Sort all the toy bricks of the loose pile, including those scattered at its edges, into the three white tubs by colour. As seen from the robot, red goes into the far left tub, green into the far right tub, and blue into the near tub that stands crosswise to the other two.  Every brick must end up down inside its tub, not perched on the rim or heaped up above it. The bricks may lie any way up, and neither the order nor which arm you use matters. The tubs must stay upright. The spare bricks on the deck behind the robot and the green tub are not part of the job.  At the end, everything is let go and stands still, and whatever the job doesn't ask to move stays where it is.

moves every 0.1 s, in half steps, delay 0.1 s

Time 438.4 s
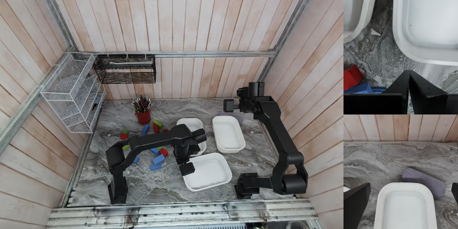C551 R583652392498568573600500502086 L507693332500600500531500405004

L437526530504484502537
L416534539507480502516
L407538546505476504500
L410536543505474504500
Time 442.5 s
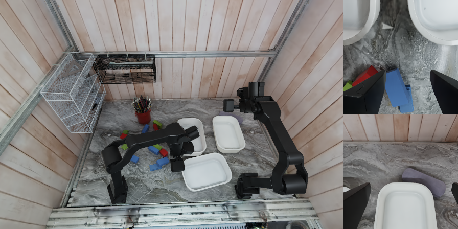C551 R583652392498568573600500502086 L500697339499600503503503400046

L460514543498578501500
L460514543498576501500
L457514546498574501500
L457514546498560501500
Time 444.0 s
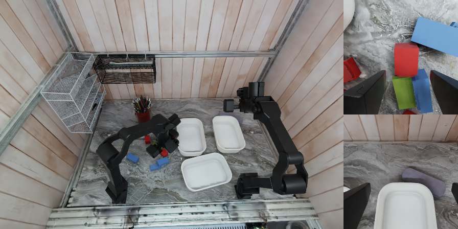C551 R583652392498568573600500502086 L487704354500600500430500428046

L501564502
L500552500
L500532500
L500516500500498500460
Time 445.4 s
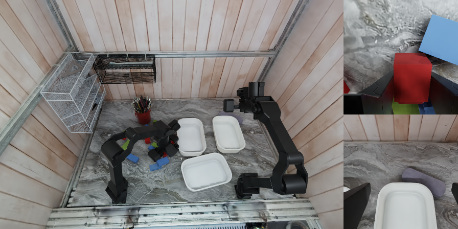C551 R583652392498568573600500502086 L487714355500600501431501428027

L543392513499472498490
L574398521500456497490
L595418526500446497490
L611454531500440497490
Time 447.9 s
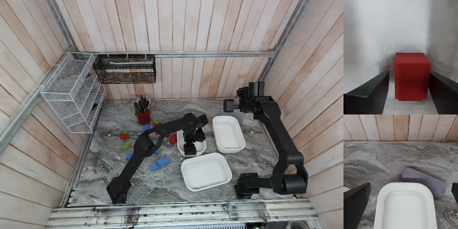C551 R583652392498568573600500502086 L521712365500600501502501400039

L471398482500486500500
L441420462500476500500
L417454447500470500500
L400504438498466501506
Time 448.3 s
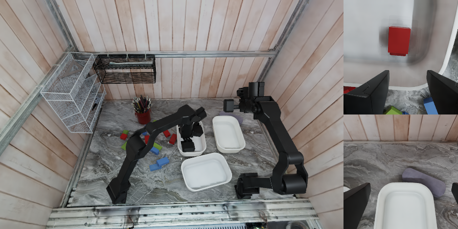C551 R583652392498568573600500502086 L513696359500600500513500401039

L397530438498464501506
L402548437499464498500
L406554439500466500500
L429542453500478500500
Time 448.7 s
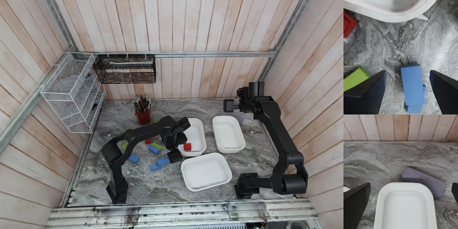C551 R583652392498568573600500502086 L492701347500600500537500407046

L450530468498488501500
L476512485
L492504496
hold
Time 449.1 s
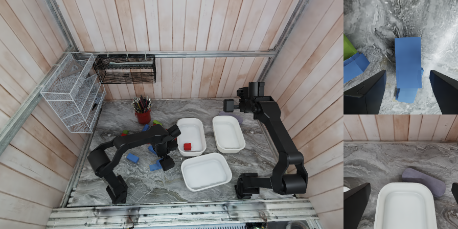C551 R583652392498568573600500502086 L484706341499600500545500410046

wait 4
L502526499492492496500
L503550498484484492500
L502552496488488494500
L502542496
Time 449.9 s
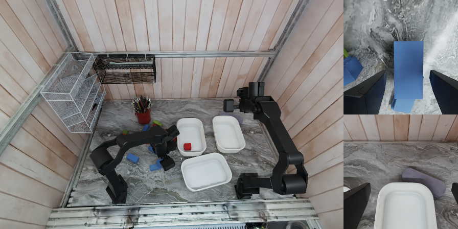C551 R583652392498568573600500502086 L484711341503600494550493414046

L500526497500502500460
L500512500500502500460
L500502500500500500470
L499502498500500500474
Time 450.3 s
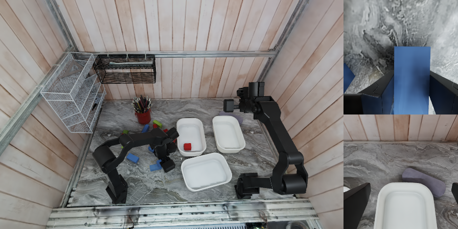C551 R583652392498568573600500502086 L484716341503600493550492414027

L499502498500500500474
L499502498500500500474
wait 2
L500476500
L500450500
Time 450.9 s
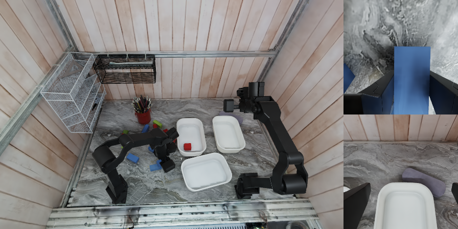C551 R583652392498568573600500502086 L484715341504600494550492414027

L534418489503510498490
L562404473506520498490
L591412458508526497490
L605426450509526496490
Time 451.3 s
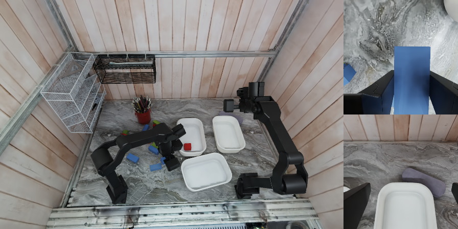C551 R583652392498568573600500502086 L493700337503600495542494409027

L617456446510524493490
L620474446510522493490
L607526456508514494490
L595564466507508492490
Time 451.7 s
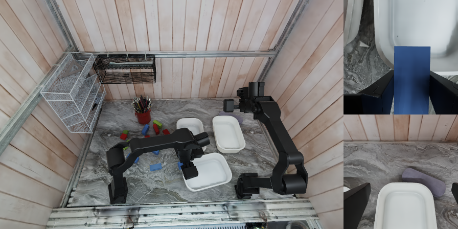C551 R583652392498568573600500502086 L515694326506600500527498404027

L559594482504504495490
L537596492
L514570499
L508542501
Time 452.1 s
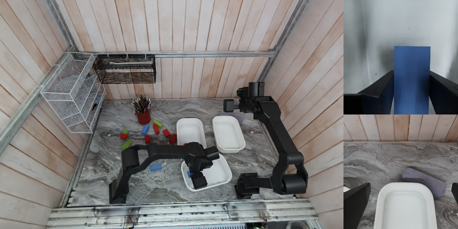C551 R583652392498568573600500502086 L526711323509600502524500403027

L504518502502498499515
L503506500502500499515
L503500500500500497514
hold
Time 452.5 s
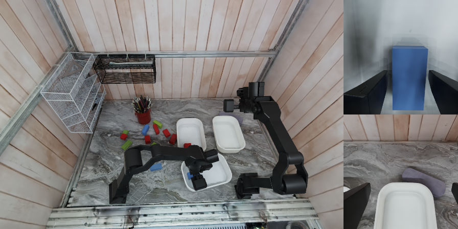C551 R583652392498568573600500502086 L527715323509600503525500403042

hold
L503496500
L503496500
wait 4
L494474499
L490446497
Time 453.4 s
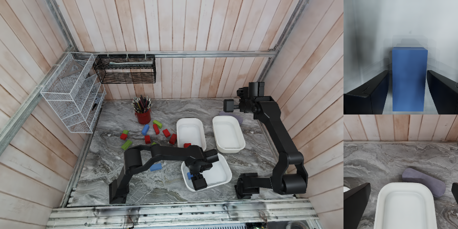C551 R583652392498568573600500502086 L527715323510599503525500403039

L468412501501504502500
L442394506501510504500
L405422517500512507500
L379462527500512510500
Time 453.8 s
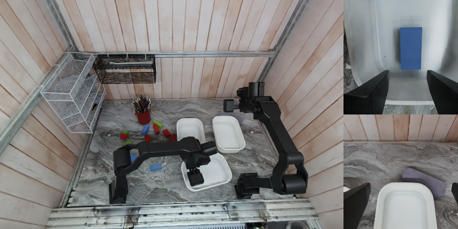C551 R583652392498568573600500502086 L519697324508600503521501402039

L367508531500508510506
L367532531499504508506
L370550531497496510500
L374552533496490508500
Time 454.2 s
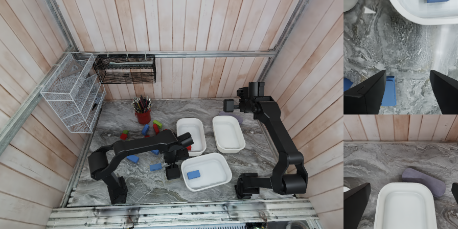C551 R583652392498568573600500502086 L493698330502600501517501401046

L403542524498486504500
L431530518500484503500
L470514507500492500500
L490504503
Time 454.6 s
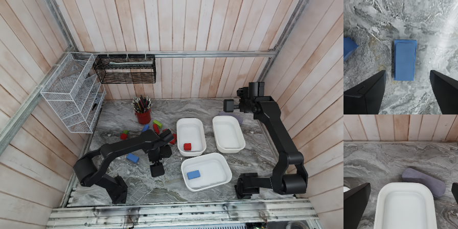C551 R583652392498568573600500502086 L475705335500600500526500403046

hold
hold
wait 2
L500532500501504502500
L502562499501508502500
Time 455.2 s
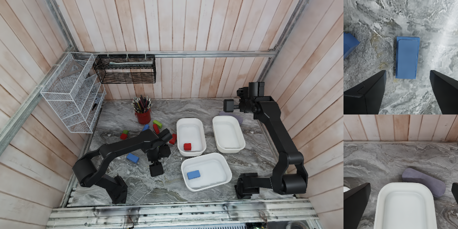C551 R583652392498568573600500502086 L474706335500600500526500403046

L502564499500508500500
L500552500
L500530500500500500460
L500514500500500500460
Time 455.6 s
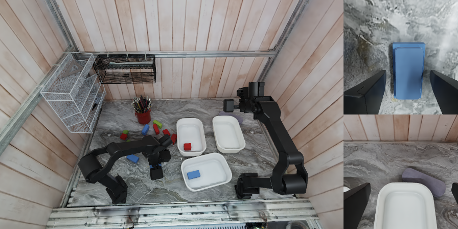C551 R583652392498568573600500502086 L475717335500600500522501402038

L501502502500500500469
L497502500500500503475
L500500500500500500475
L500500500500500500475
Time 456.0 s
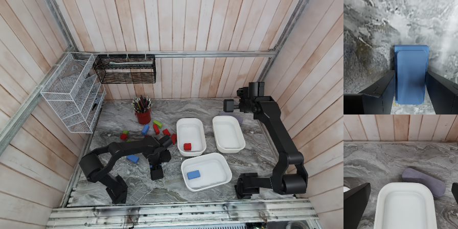C551 R583652392498568573600500502086 L475718335500600500522500402026

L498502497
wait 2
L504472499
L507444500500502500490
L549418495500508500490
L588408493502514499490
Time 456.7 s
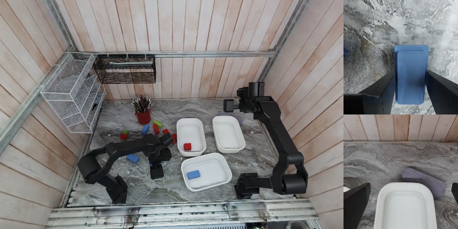C551 R583652392498568573600500502086 L476711335499600500520500402026

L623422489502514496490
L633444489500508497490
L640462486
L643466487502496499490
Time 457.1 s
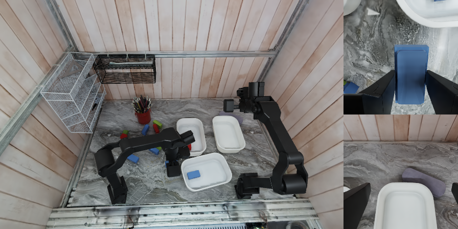C551 R583652392498568573600500502086 L500698332499600500513500401026

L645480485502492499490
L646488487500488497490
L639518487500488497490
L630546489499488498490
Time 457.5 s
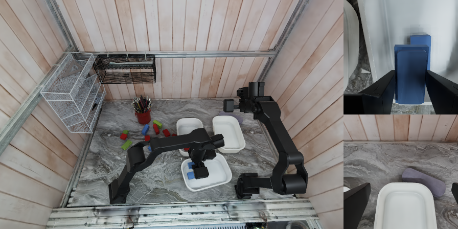C551 R583652392498568573600500502086 L529696329499600500518501402026

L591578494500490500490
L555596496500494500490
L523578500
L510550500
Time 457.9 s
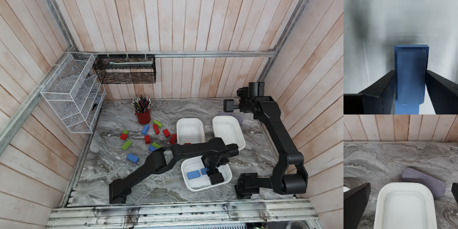C551 R583652392498568573600500502086 L544713327498600500524500403026

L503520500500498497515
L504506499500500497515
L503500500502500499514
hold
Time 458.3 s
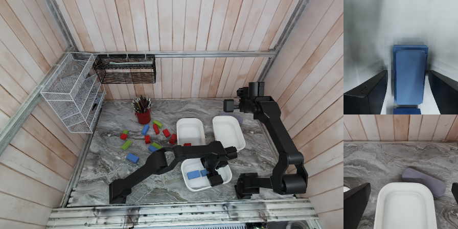C551 R583652392498568573600500502086 L544718327499600500524500403041

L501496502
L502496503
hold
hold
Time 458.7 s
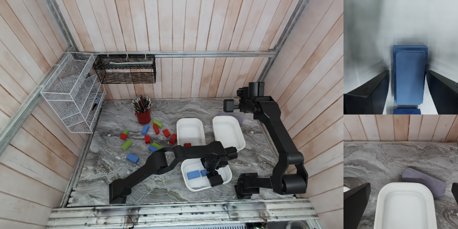C551 R583652392498568573600500502086 L545717327499600500524501403039

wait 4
L497474500
L497450500
L470418513499494498500
L440402523500490500500
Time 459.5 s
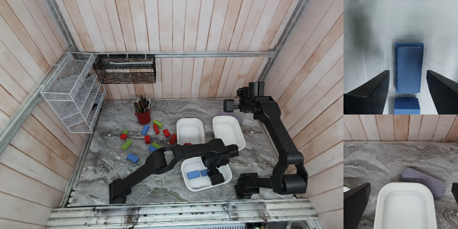C551 R583652392498568573600500502086 L544710328499600500525501403039

L406424539500482500538
L385452547500478500538
L374482553500472500524
L373494554500470500500
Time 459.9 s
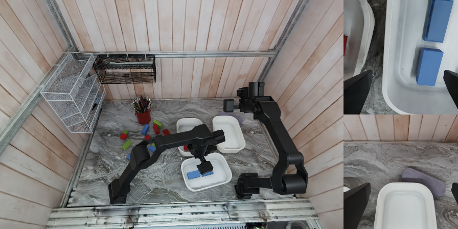C551 R583652392498568573600500502086 L525696336499600500537500407077

L372506553498466501500
L373508554500464500500
L372510553500460500500
L372512553500458500500
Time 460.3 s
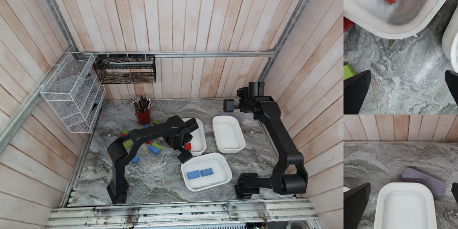C551 R583652392498568573600500502086 L499697347499600500559500419078

L373518551500454500500
L376524552500452500500
L412532537500464500500
L447536523500478500500
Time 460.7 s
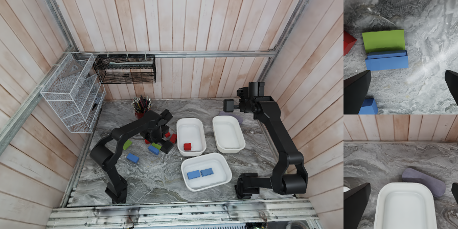C551 R583652392498568573600500502086 L474700357499600500581500441078

L480524507500492500500
L494508502
hold
hold
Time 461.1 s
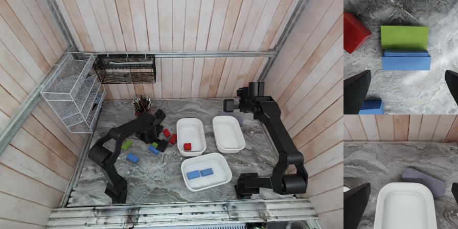C551 R583652392498568573600500502086 L470704358499600500584501446078

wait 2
L498516501
L498532501
L500550500
L500558500
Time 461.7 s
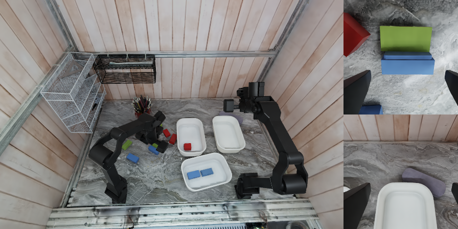C551 R583652392498568573600500502086 L470708358499600500584501446078

L500546500
L500528500
L501514502500500500460
L500508500500500500460
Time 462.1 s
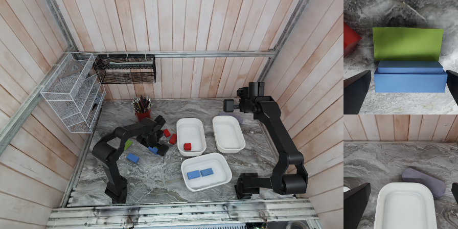C551 R583652392498568573600500502086 L469716358499600500584501446070

L499502498500500500460
L500502497500500500460
L500502500500500500460
L500502500498500501460
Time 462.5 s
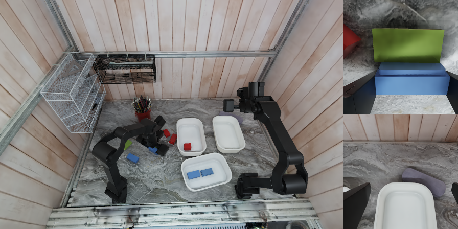C551 R583652392498568573600500502086 L470716359500600500584501446059

hold
hold
hold
hold
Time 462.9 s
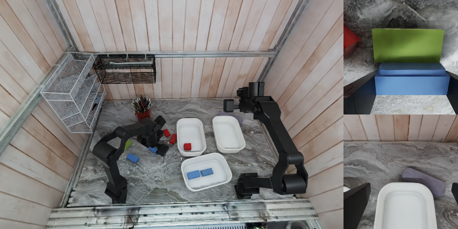C551 R583652392498568573600500502086 L470716359499600500584501446059

L510480493499504498490
L516460485500508500490
L550448467502540499490
L580448447500572500490
L591452438500590500490
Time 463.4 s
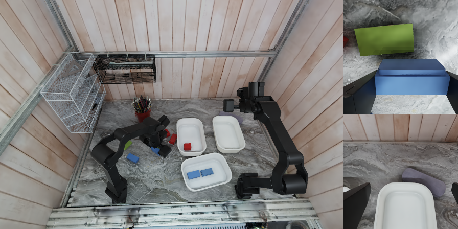C551 R583652392498568573600500502086 L476709354499600500573500432059

L587458439500592500490
L582462445502592499490
L580464447502592499490
L579466445502592499490
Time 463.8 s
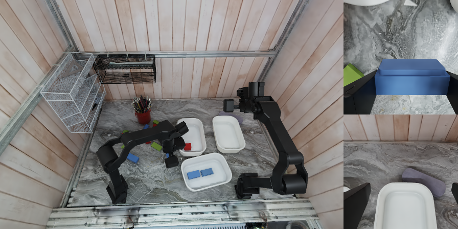C551 R583652392498568573600500502086 L494701342499600500518500402059

L579468445502592499490
L580468444500592500490
L583470444501592502490
L588478441500592500490
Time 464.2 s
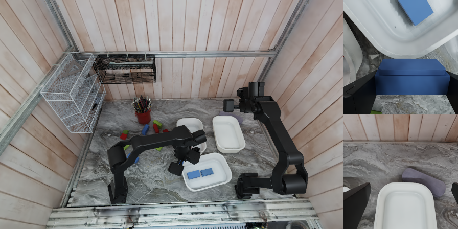C551 R583652392498568573600500502086 L511695331499600500455500411059

L591486438502592499490
L588524438502588499490
L588556441502582499490
L561584461500558500490
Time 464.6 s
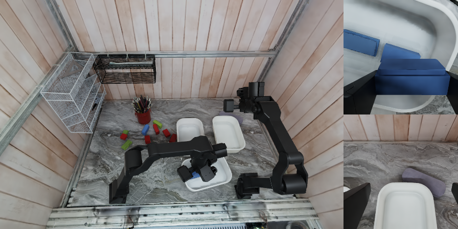C551 R583652392498568573600500502086 L529697318500600500411500454059

L535594481500536500490
L511574494500514500490
L505548496
L504520499502500499515
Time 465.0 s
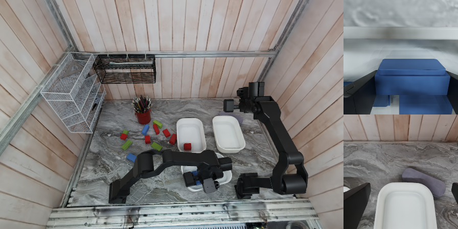C551 R583652392498568573600500502086 L535713314500600500403500476059

L503508500500500500515
L501500502500500500514
hold
hold
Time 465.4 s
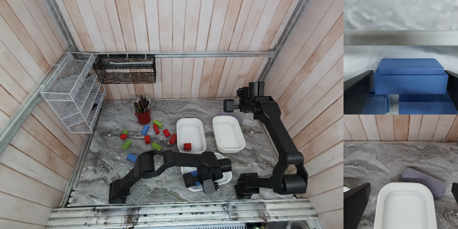C551 R583652392498568573600500502086 L535715314499600500403499476072

hold
hold
R502492496 L498472501
R504486492 L495442504500498500500
R508468484 L465418529499490498500
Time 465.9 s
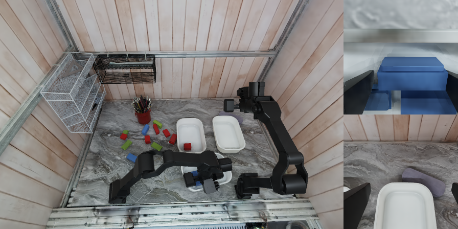C551 R583651391499568573600500502086 L536712314500600500403500476071

R513458477 L436410554499482498500
R515446471 L409436579500472500474
R517442469 L395468590501466502474
R517438467 L387496596500460500486
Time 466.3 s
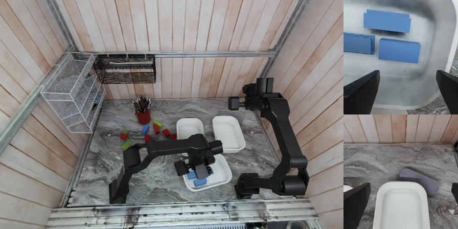C551 R586642387499568573600501502086 L522697326500600500408500462048

R519438465 L390504596500458500508
R517446469 L390512596500456500500
R515452473 L390514594500456500500
R511464482 L390522594500454500500
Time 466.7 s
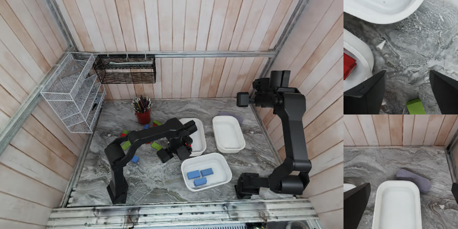C551 R589630381498568573600501501086 L499698346500600500423500436045

R507474487 L392528592500452500500
R502490493 L423536567500464500500
R500496497 L450540543500478500500
L481526517500492500500
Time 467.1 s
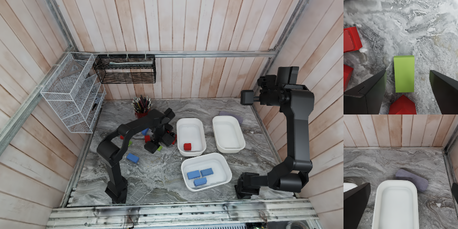C551 R591626379498568573600501501086 L481704362500600500444500417045

L494508505
hold
hold
hold
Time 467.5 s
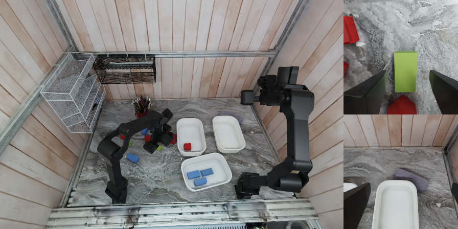C551 R591626379498568573600501501086 L479706363500600500446500416045

hold
L501530502
L501558502500498497500
L500564500
L500550500
L500526503500500500460
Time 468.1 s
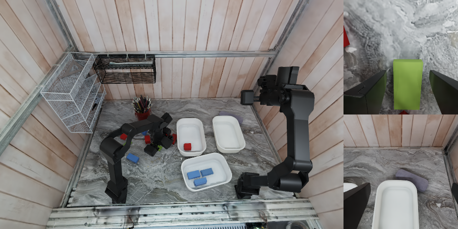C551 R591626379498568573600501502086 L479715363501600500446501416045

L500512500500500500460
L501502502500500500470
L500502500500500500475
L500500500500500500475
